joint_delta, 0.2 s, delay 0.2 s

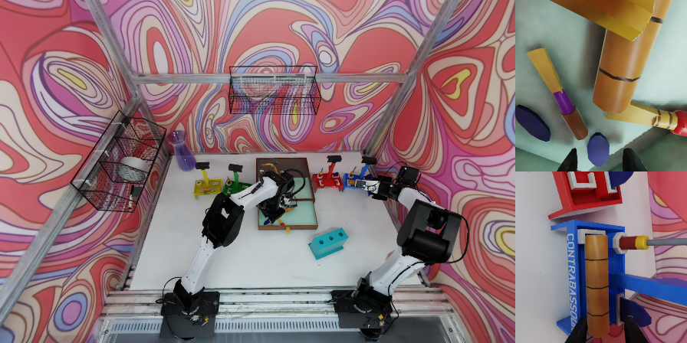R joints -27 104 67 -14 -30 -101, 444 -444 105, 73 19 -66, 69 -19 70, 28. L joints -44 132 112 -75 -1 8, 310 10 44, -7 7 -100, -77 -64 1, 32. Camera -122 58 885, 64 0 -77, -1 -100 -1

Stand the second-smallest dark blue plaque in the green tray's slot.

R500500500500500500499 L502502486520501497501
